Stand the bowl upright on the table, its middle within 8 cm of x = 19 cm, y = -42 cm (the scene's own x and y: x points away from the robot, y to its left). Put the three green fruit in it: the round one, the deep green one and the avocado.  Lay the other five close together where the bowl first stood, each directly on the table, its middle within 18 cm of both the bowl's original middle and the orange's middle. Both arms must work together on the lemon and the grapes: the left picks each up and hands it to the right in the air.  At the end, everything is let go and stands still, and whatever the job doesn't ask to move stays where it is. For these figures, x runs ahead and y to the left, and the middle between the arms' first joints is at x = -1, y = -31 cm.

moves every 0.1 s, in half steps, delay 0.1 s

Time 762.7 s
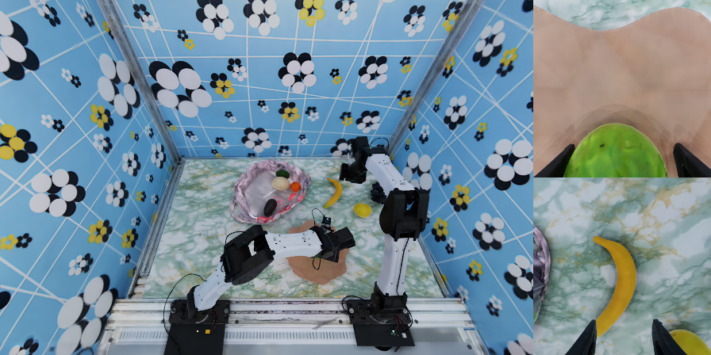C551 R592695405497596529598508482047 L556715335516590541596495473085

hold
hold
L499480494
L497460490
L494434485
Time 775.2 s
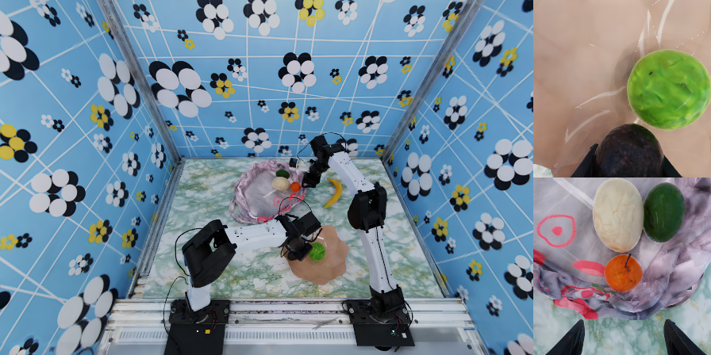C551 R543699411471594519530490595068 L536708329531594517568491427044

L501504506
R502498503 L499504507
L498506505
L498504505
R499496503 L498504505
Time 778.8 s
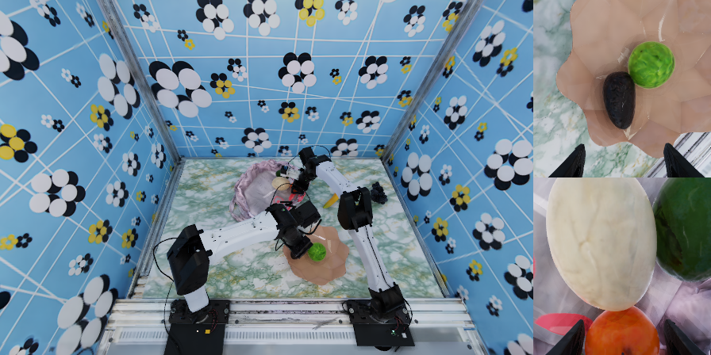C551 R535718416470593520537492593068 L530688327529594518566494426068

R501504502 L503492501
hold
R498496501500500500460
R498496501500500500460
R497496499500500500460
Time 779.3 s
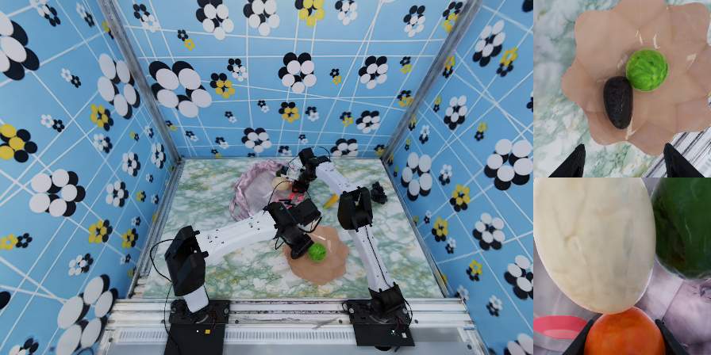C551 R535719416471594520538492592047 L531686328531593519566493425068

R498496501500500500460 L499504498
R497496499500500500460
R497496499500498500460
hold
hold
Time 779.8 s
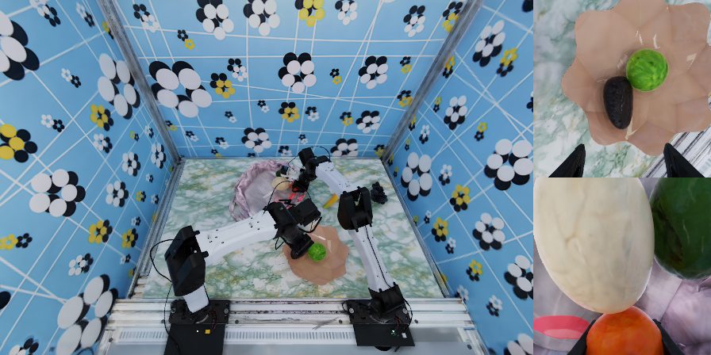C551 R535719416471594520539492592045 L531686328531593519566493425068

hold
R501506497
R501506497
hold
hold
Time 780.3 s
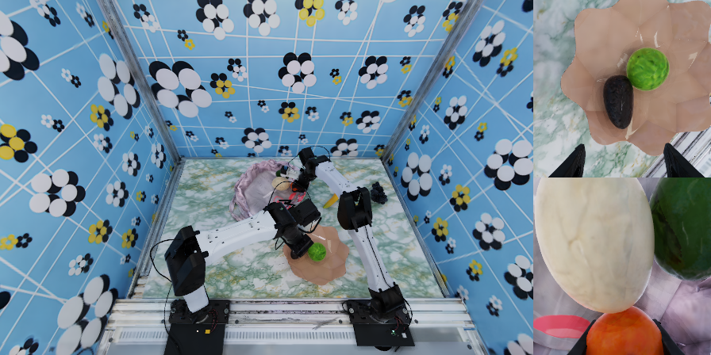C551 R535719416471594520539492592045 L531686328531593519566493426068

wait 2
R502480499
R503462498
R508434498504500503490
R513418495506500503490
R530414488
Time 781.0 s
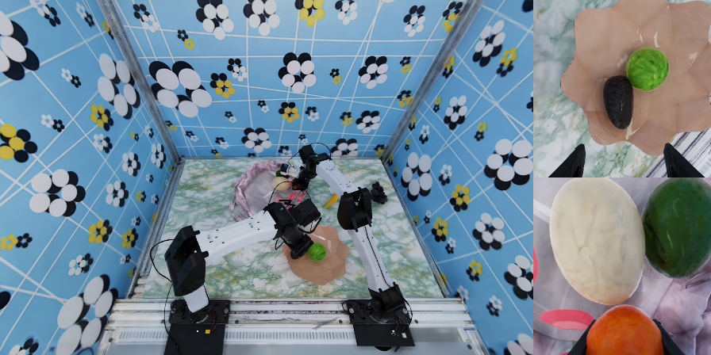C551 R535715416471594520538492592045 L531686328531593519566493425068

R543392490505502502490
R559384488508500502490
R577388490508502502490
R589406487504502500490
R591424486499500498490
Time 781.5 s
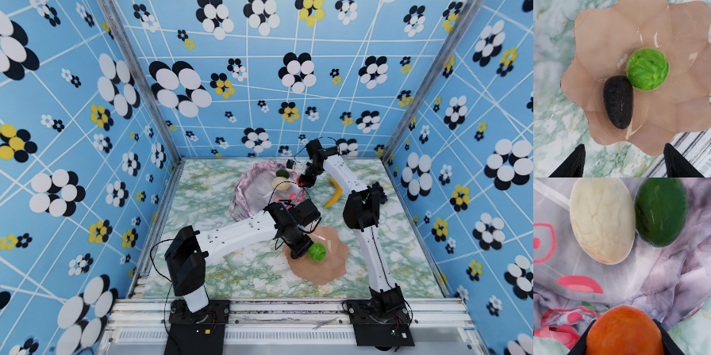C551 R543705414473594520538491592045 L531686328531593519566493425068

R590446480496498497490
R588456476
R587458475500498500490
R588454476
R586452482506498503490
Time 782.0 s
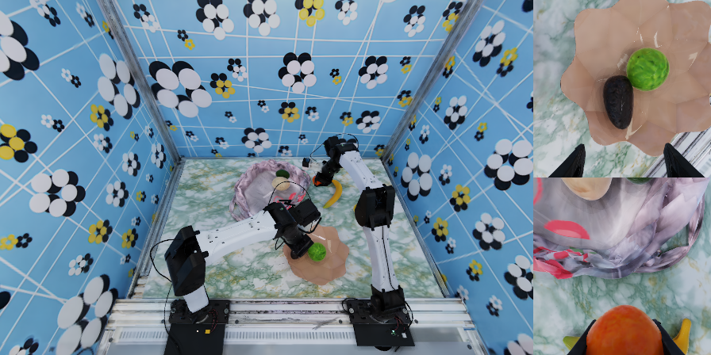C551 R561702411476596516539495592045 L531686328531593519566493426068

R584456486508496502490
R583460488510496501490
R582464487510496501490
R582464487510496501490
R585462487510496501490
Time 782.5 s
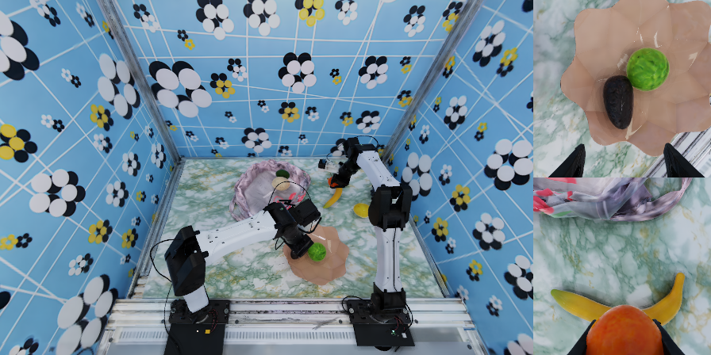C551 R578702408478596515540495592045 L531686328531593519566493426068

R585464487510496501490
R584466486508496502490
R582474482507496501490
R581478480505496502490
R577490478
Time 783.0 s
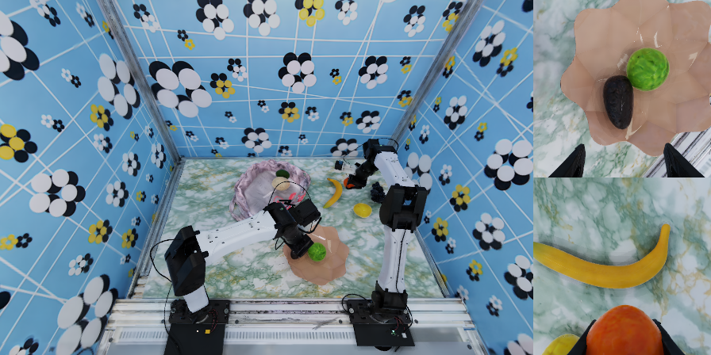C551 R596702407479596516540494591045 L531686328531593519566493426068

R573496480504496500490
R564516480
R554526486
R535518492504498500490
R520520498507498501490
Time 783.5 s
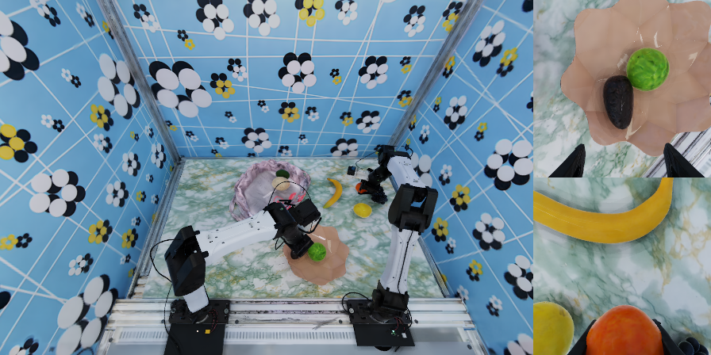C551 R610707404480597515540494592045 L531686328531593519566493426068

R512524500507498501490
R510528497
R507520501
R505516504
R503518501
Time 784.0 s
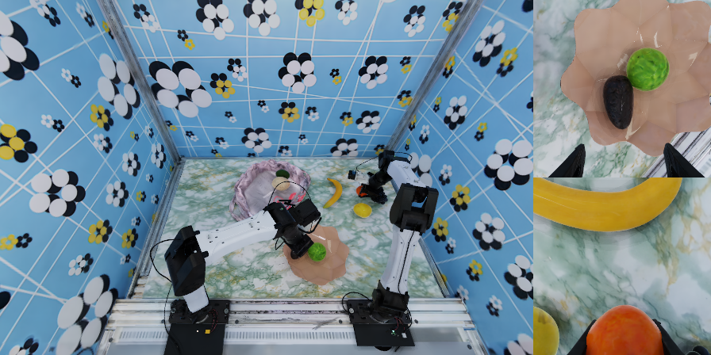C551 R612713404480597517538492592045 L531686328531593519566493426068

R501514497
R500516496
R501518493
R502520492
R502520492
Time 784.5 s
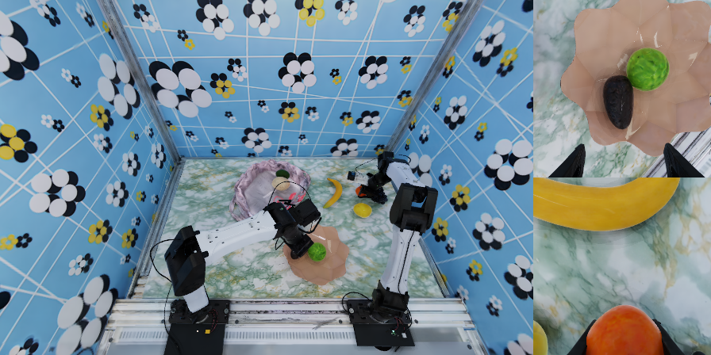C551 R612715405481596519538490592045 L531686328531593519566493426068

R501520493
R500520491
R500518488495502503490
R500514488495502503490
R500512488495502503490
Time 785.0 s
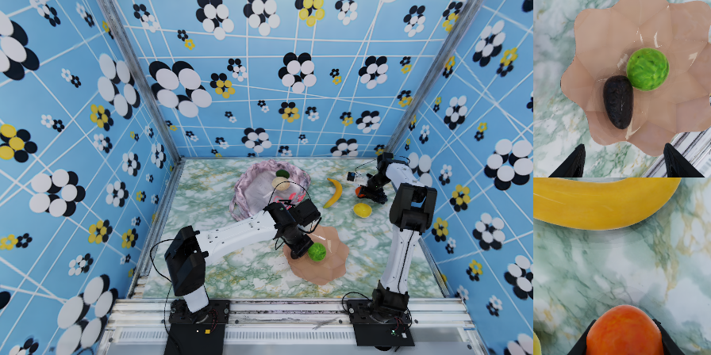C551 R612717406481596520538489592045 L531686328531593519566493426068

R502510487495502503490
R502510487495502503490
R500510488
R499508489
R498504492
R498502497
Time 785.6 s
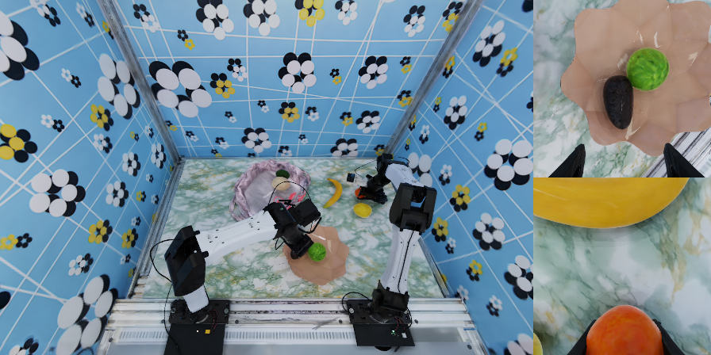C551 R612718405480596518538491592045 L531686328531593519566493426068

hold
hold
hold
hold
hold
R503498501500500500525
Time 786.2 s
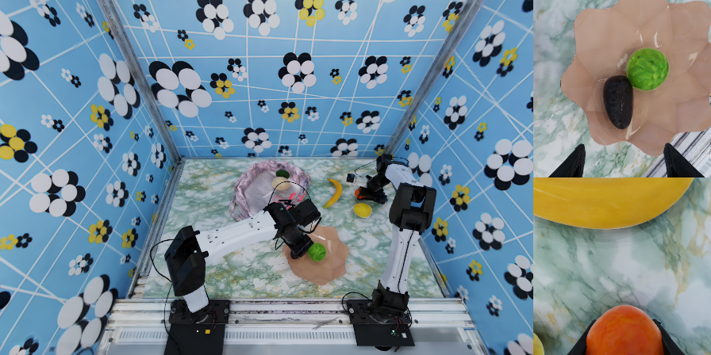C551 R612719405480596518538491592045 L531686328531593519566493426068

R503498501502500499525
R501498502502500499522
hold
hold
hold
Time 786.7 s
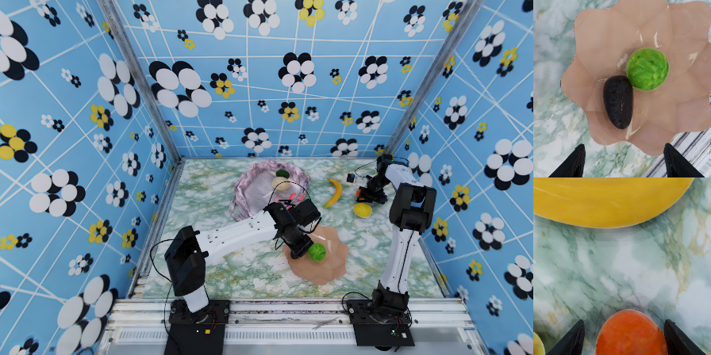C551 R612719404480596517538492592068 L531686328531593519566493426068

R503478498
R508458493
R510432492
R510404494507500501500
R494386497512500500500
R474378494514500501500
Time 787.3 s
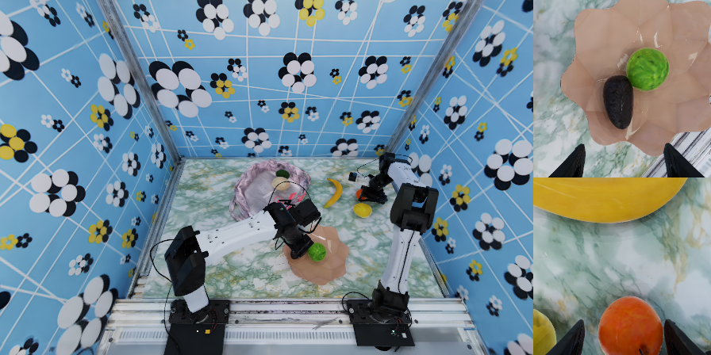C551 R613715403479597516539494592068 L531686328531593519566493426068

R448386497516498500500
R432398501519500501500
R411422504517500502500
R404442501515500503500
R406458509515502503514
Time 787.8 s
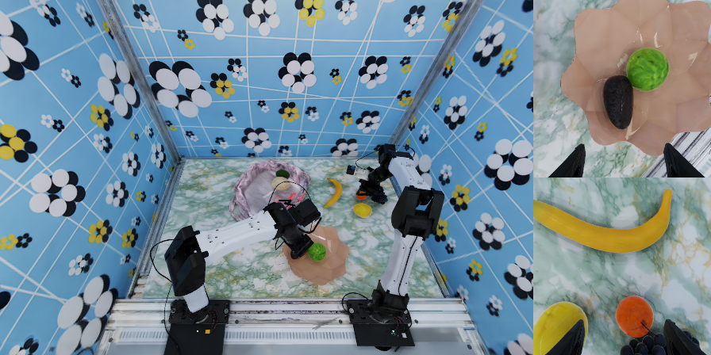C551 R603700401478595521538489592068 L531686328531593519566493426068

R411462513517504502514
R414462518520506503507
R413462521522508502500
R414460523523508501500
R415460524525508500500
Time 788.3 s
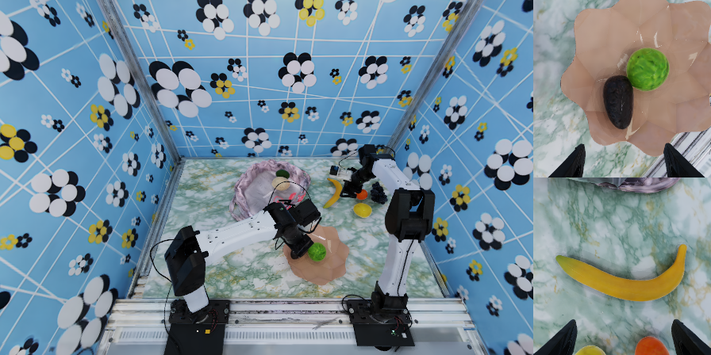C551 R585700401475594523537487592081 L531686328531593519566493426068

R418462525525508500500
R421460526525508500500
R419460527525510500500
R419458527525510500500
R416458526526510502500
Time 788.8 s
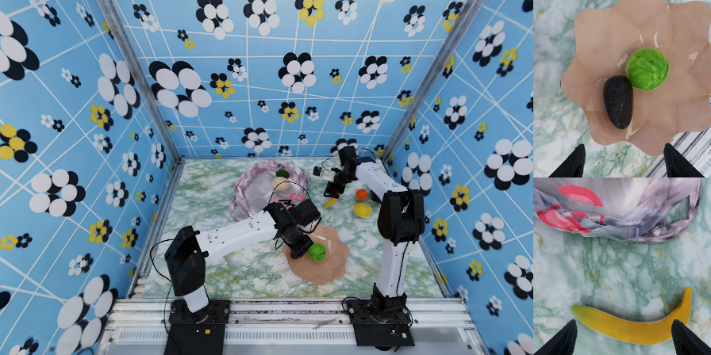C551 R567700401475593528537482591081 L531686328531593519566493426068

R417456528526508502500
R419458527526510502500
R417458528526510502500
R415462529527510503500
R415464531525510504500
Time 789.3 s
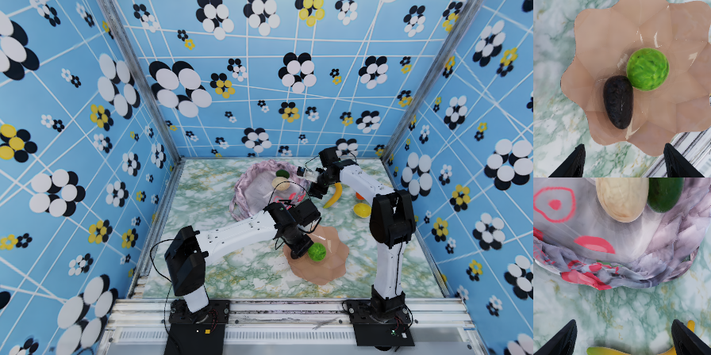C551 R550699401475590535537476590081 L531686328531593519566493426068

R441466533523510503500
R447470536521510504500
R450474537520510503500
R447474536520508503500
R451474532520506503500
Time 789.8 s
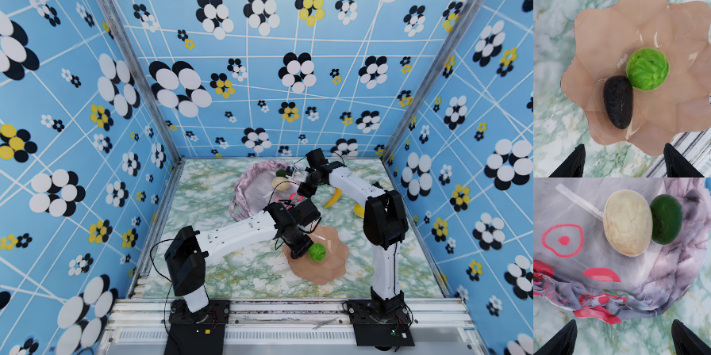C551 R539698402475588540538471588081 L531686328531593519566493426068

R457472531518506504500
R465470531518506504500
R466470533519506505500
R465472528518506504500
R467472527516506505500
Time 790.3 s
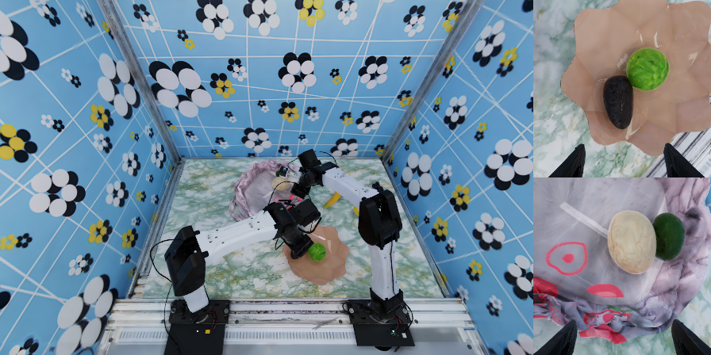C551 R533698402475587542538469587081 L531686328531593519566493426068

R468472529516506505500
R468472529516506505500
R468472529516504505500
R473470529516504505500
R478470526516504505500
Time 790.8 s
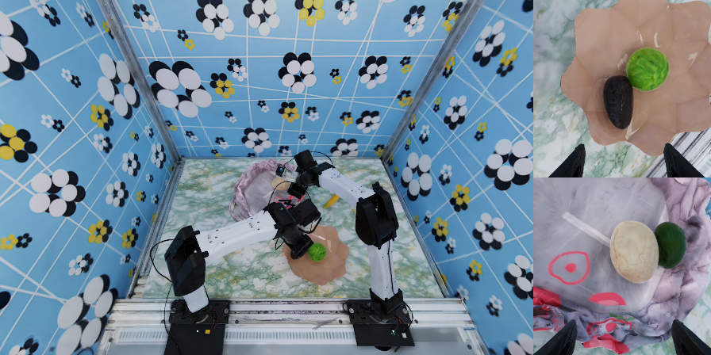C551 R530698403475587542539469587081 L531686328531593519566493426068

R482470526516506505500
R484470525516504505500
R484470525516504505500
R483472523516504505500
R487474521514504504500
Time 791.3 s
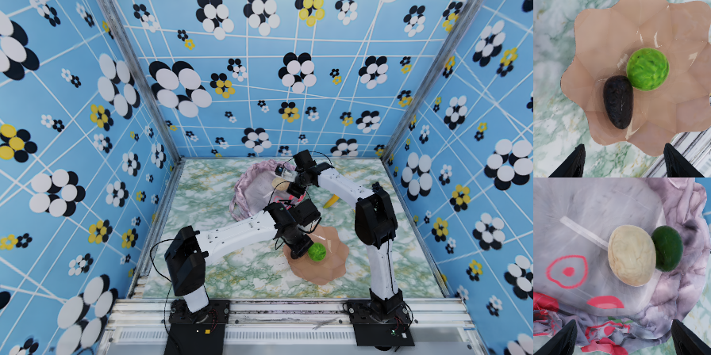C551 R529697404475586545539467586081 L531686328531593519566493426068

R490478515509502504500
R495484512505502502500
R499490507
R501496502
hold
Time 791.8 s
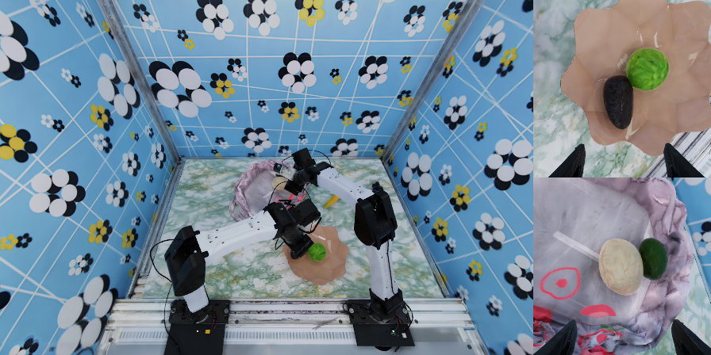C551 R527694406474583549541463584081 L531686328531593519566493426068

R501504497
R501504497
R501504497
R501504497
R501504497
R501504497
R501504497
R501504497
hold
R485504506498500497500 L484500509502496499500
R470506512498498492500 L468498516504492495500
R456512520498498488500 L446498523508486493500
R457524517493498483500 L433494532511482491500
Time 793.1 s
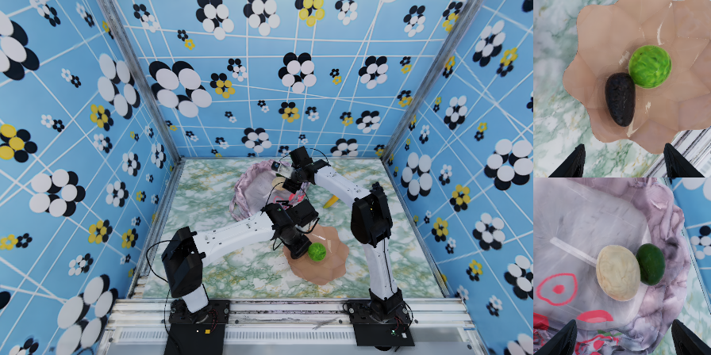C551 R523694408475583550540462584081 L528686328531593520568493427068

R470540517492500482500 L432494538513482490500
R488552516491500480500 L432494542515482490500
R507562512490500478500 L435498543516482491500
R517562514491500480500 L438498541516484491500
R517544506493498483500 L461498533513490495500
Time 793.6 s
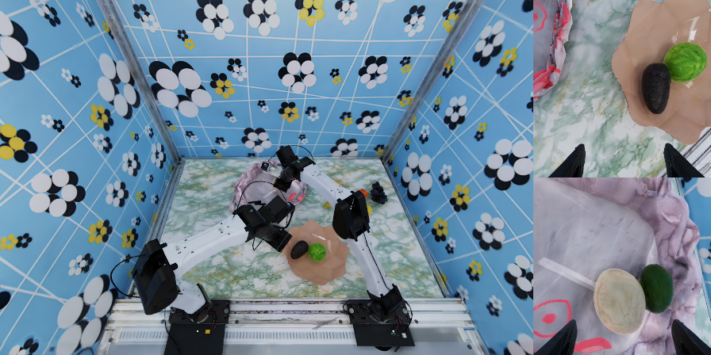C551 R516701414481586547536461585081 L512685333534590529577492436068

R517540506496498489500 L468498529513492495500
R517536511500498491500 L476500527511494496500
R516528512502498495500 L478504522509496500500
R515534515 L480500522509496500500
R513540516 L486500519509498500500
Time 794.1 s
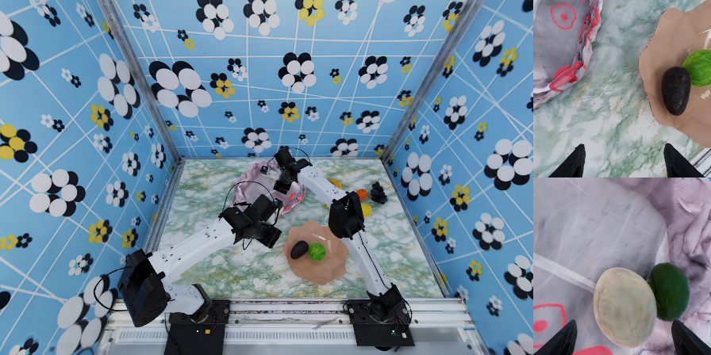C551 R516706414485588545534461586081 L506684337534587536581492441068

R514538513 L486502517507498501500
R517540514 L492502514
R517536514 L497502511
R516530512 L499502510
R515530510 L497504511
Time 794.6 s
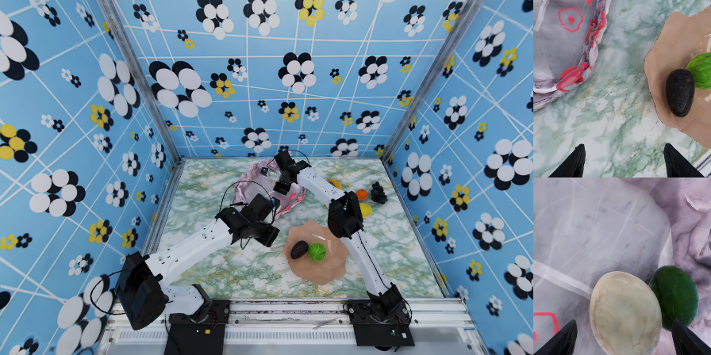C551 R516710416485588546533461586081 L504684338535586537581492442068

R514528508 L497504511
R514528508 L498504508
R516530507 L498502505
R516530507 L500502504
R516530507
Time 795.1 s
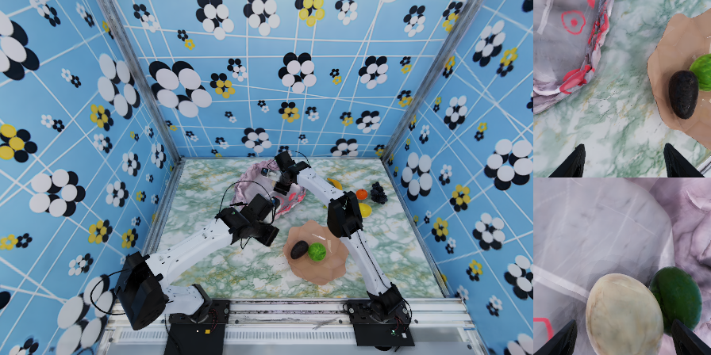C551 R517711417485587546533461586081 L504684339534585539581494442068

R515528506
R514524504
R514524504
R514524504
R514524504
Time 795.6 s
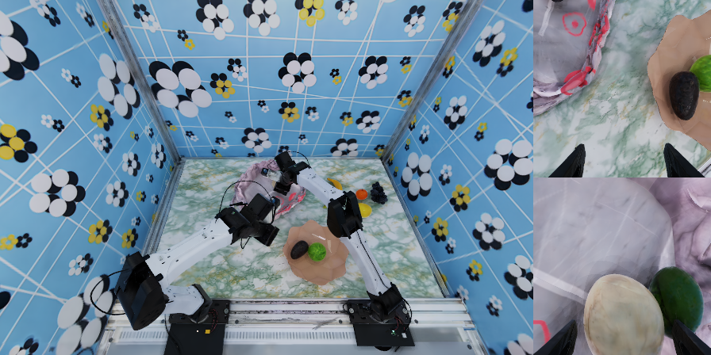C551 R517712417485587546533460586081 L504684339534585539581494442068

R513522502
R511520499496500497460
R507516496496500497460
R506514494495500498460
R502508495496500497460
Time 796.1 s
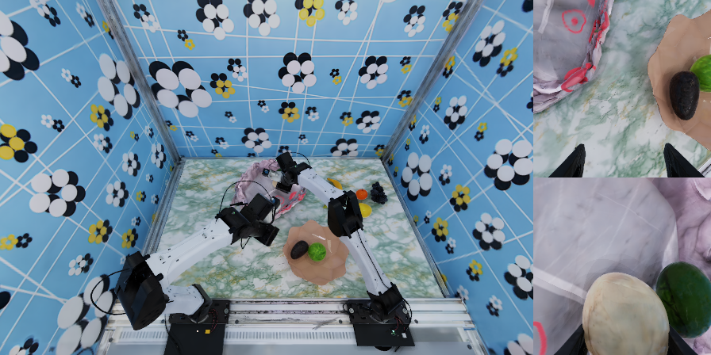C551 R518714418485587547533460586059 L504684339534585539581494442068

R502508495496500497460
R502506495496500497460
R502506495
R502504495
R502504495
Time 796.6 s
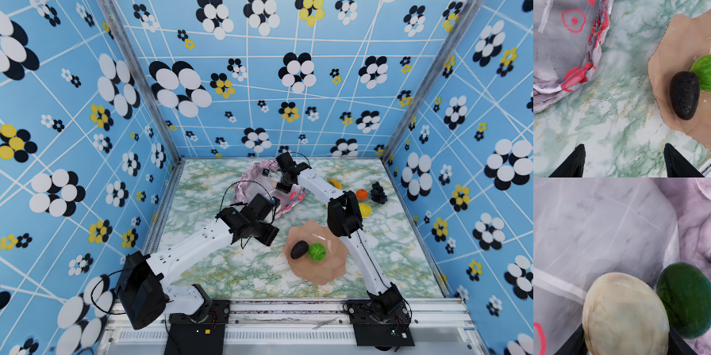C551 R518714418485587546533460586059 L504684339534585539581494442068

R502504495
R502504495
R502504495
R502504495
R502504495
R503484494 L501502518502504499525
R504466491 L503504537504506500525
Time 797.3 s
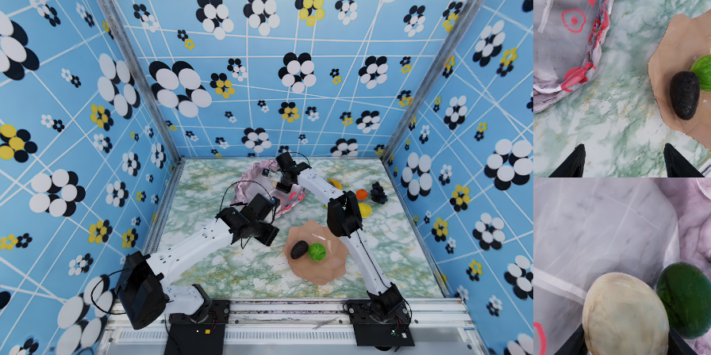C551 R518714418486588546532460586059 L503685339534586539581495442074

R508438489 L506506561509510500513
R509414491 L514500575514514497500
R518396499505500504490 L521490587518518495500
R527382508509502509490 L526478593521520493500
R548386512509502509490 L530474595523522492500
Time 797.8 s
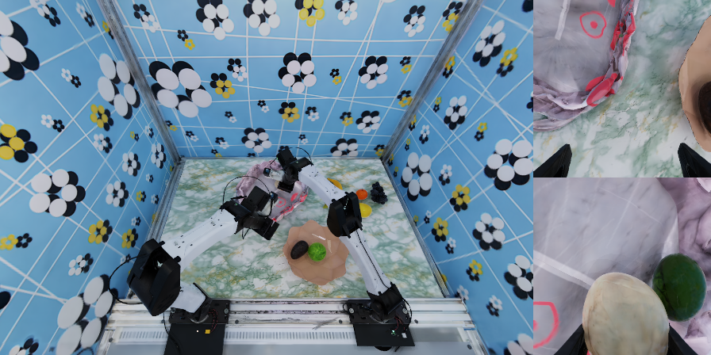C551 R521710414490591539531465589059 L501691351531586540580498441092

R560378517513502511490 L529476594523524492500
R564366521518500515490 L526480593524524494500
R565362523523498517490 L526480593522524495500
R564372524523496517490 L527480595522522495500
R561388528523496517490 L528478596524522494500
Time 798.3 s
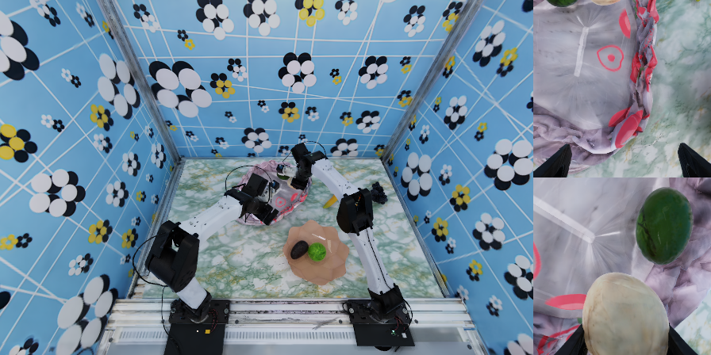C551 R538705414493594533534471590059 L502693367534583543575504434092

R560404533525494516490 L527478595524522494500
R561412532524494514490 L526480593524522494500
R562412534527494515490 L527478595522522495500
R562408537527494515490 L526478596522522495500
R562406537528494514490 L525478594522522495500
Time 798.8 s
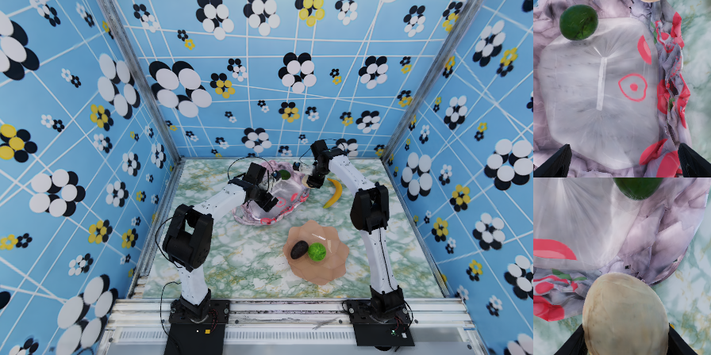C551 R555705415491595529535476590059 L504695384538580547569509428092

R562404537528494514490 L524480592522522495500
R564408533527494512490 L524482592522522495500
R564410533527494512490 L524482592522522495500
R565412530526494510490 L524482589522522495500
R567414529524494510490 L524480589522520495500
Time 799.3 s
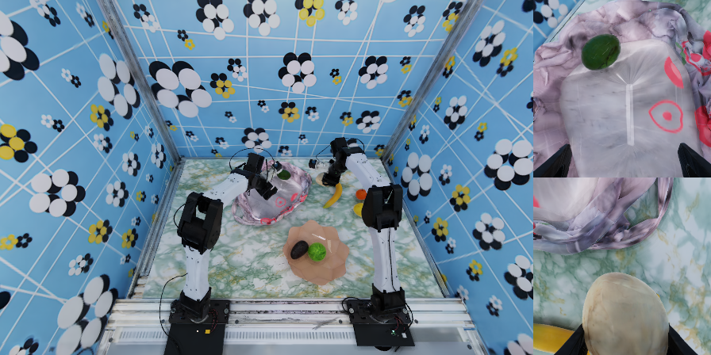C551 R572704417489595529537477590059 L505697401542576550562516423092

R566416528524492510490 L523480579519520494500
R567416527523492508490 L522478568518518495500
R568418531524492507490 L520478548515516494500
R568426531522494506490 L519478538511514496500
R567440529519494505490 L519480522509512495500
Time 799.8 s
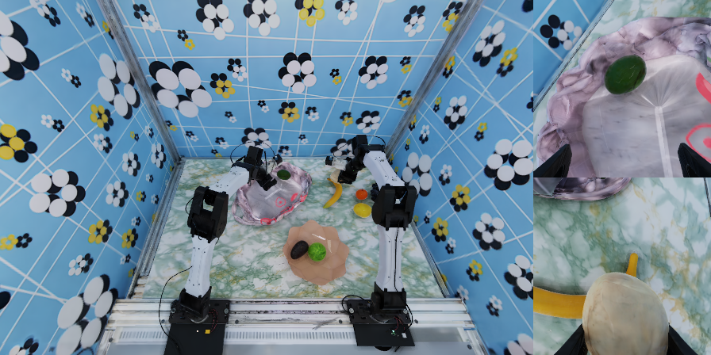C551 R589700419487594530539477589059 L505698414546571553557522421092

R568458528515494506490 L517480514506510494500
R568472524512494505490 L514482504504508495500
R570478523512492505490 L514482504504506495500
R567482522516492505490 L514482504504506495500
R565486526521492504490 L514482504504506495500
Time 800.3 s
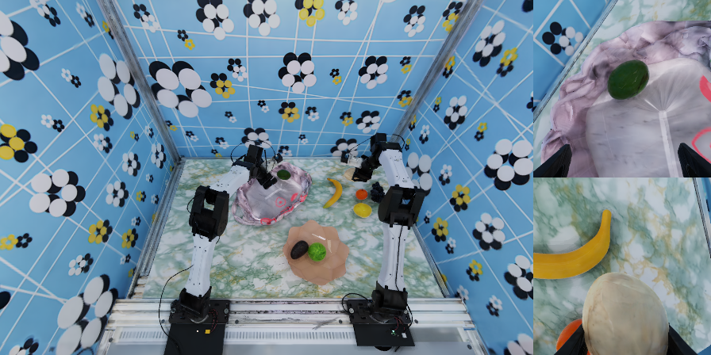C551 R606700421485594530540478589058 L506698415547570553555523420092

R555498529520494503490 L512482505504506495500
R546510534520494503490 L509486504
R526508534517494502490 L505494502
R510508535517494502490
R503500537517494502490
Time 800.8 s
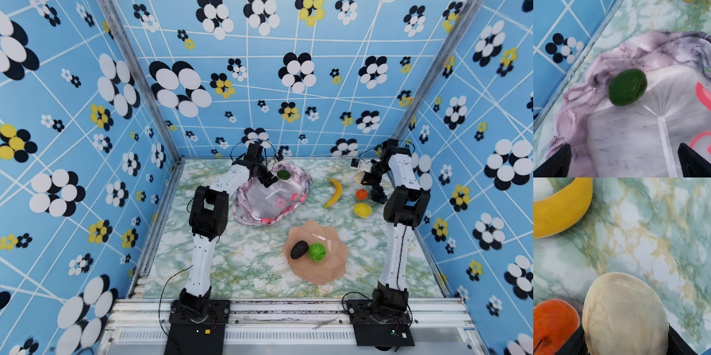C551 R618708421484594529540479589058 L508695416550568553554523419092

R501494538519496501490
R500494537517496502490
R498486538517496502490
R497480536517496502490
R499478535516498500490
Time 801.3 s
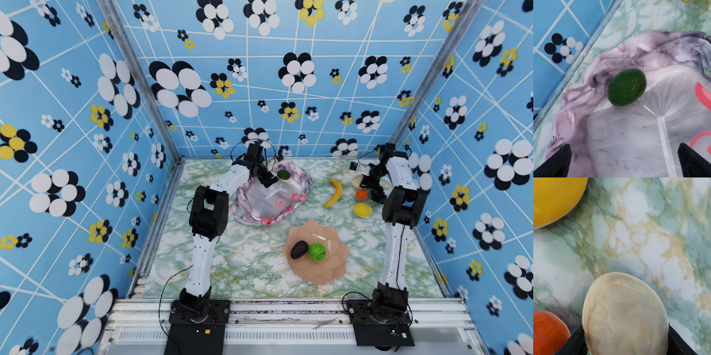C551 R618715422482594528539481590058 L508696416550568553554523419092

R498484529514498501490
R498488529514498501490
R498490529514498501490
R496494530516498500490
R496498530516498500490
R496498530516498500490
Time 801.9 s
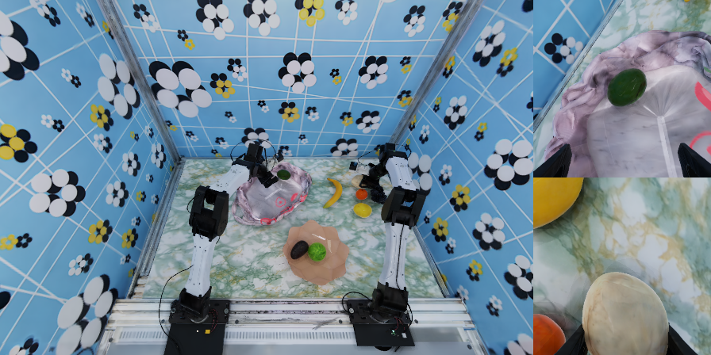C551 R618715423482594528539481590058 L508696416550568553554523419092

R500496530515498498490
R500496530514498497490
R500496530514498497490
R500496530514498497490
R502496529514498497490
R500496530514498497490
R500496530514498497490
R500496530514498497525 L513502511496492497500
R500496530514498497525 L526504522494484494500
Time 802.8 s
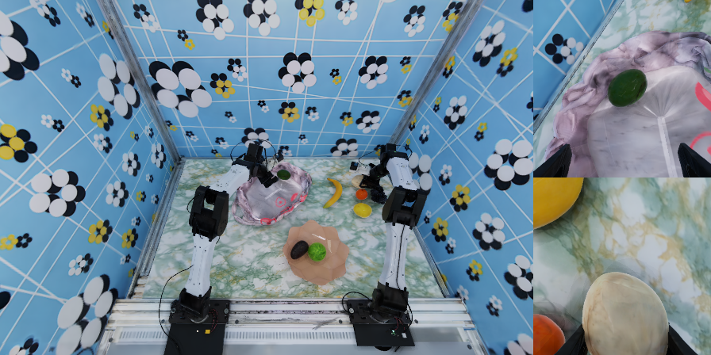C551 R618715423480594528540481590059 L508696416550568553554523419092

R502496529514498497522 L537504534493476492500
R500486525512498498500 L544506533491470491500
R503458519512498498500 L547506531488468491500
R505440509510498497500 L544508530485466490500
R509418500510500497500 L538514531485464490500
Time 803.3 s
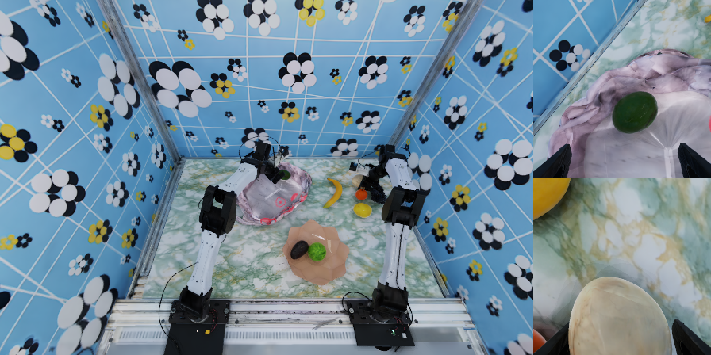C551 R619717425481593531539479589082 L516697424548566558564519425092

R511404487508500498500 L533520530483464491500
R513392479508500498500 L530530525485464490500
R514368481514500497500 L528536521489464488500
R516356484519500497500 L517550509487466489500
R517360486520502496500 L508552507489466488500
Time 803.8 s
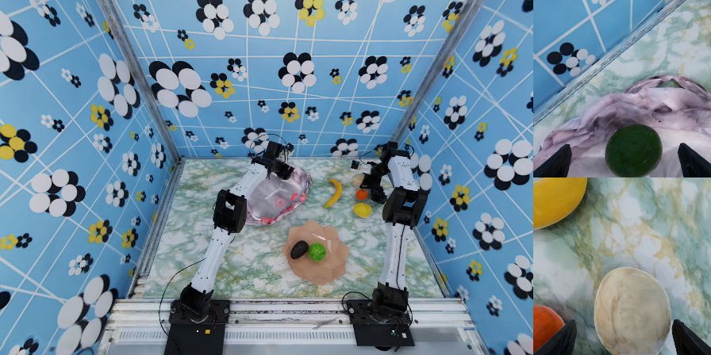C551 R619710422481593530538479590082 L523702431542566562577510437092

R514382488517500497500 L502548508492474493500
R509408488513500499500 L499542510492480498500
R505428488509500500500 L498536505493488499500
R502436492509500500500 L498532501494492501500
R502436495512500500500 L497522495497494502500
